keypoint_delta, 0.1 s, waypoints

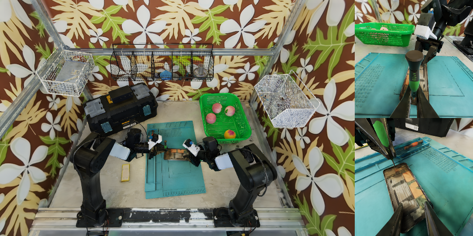R 52 862 436, -70 59 41, 50 0 87, 38. L -68 825 446, 96 27 9, 11 -4 -99, 10. Camera 886, 0 78 63, 100 0 0

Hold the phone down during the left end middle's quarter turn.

R501505497501506493506508500 L497499502499496482505497462
